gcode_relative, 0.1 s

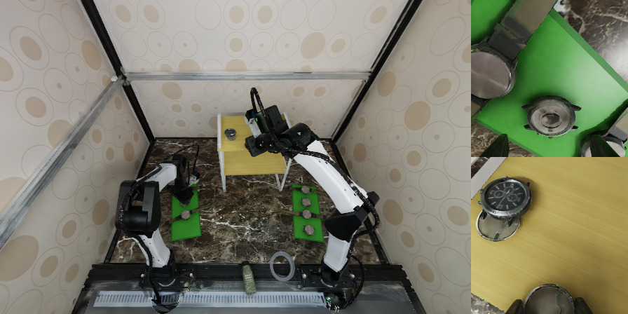R 384 -11 350, 62 35 -70, 51 -86 1, 39. L 312 297 48, 0 2 -100, -61 -79 -1, 63. Camera -119 53 876, 64 0 -77, 0 -100 1

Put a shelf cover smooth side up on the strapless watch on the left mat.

T1 G91 G1 X-6.9 Y-0.1 Z0.8 A1.8 B0.9 C0.3 S35.2
T2 G91 G1 X-2.6 Y-14.6 Z7.6 A-2.2 B-2.6 C-0.4 S62.5
